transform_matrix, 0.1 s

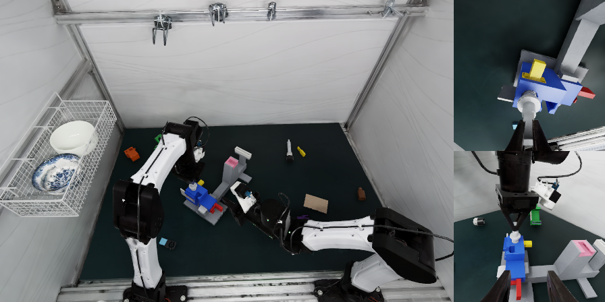R 257 62 189, 71 69 -16, 71 -70 10, 38. L 342 197 151, -1 -1 -100, -38 -93 2, 10. Camera -129 82 875, 64 -2 -77, -4 -100 -1
right matrix: 0.042 0.705 0.708 0.257 0.182 -0.702 0.688 0.062 0.982 0.100 -0.158 0.189; gripper: 0.038
left matrix: 0.926 -0.376 -0.011 0.342 -0.377 -0.926 -0.012 0.197 -0.006 0.016 -1.000 0.151; gripper: 0.010

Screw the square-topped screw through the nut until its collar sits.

right matrix: 0.041 0.705 0.708 0.257 0.179 -0.702 0.689 0.062 0.983 0.099 -0.155 0.190; gripper: 0.039
left matrix: 0.549 -0.836 0.000 0.344 -0.836 -0.549 -0.007 0.196 0.006 0.004 -1.000 0.149; gripper: 0.000
